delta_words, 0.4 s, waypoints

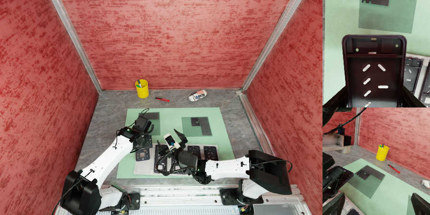R 19 692 342, -47 10 88, 84 -25 48, 94. L -118 761 335, 1 95 30, 99 -5 13, 74. Camera 883, -1 79 61, 100 2 0

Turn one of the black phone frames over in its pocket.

R left 59 down 18 near 89 tipaway 3 ccw 1 tipleft 5 L left 15 up 63 away 34 ccw 22 tipright 7 close 6
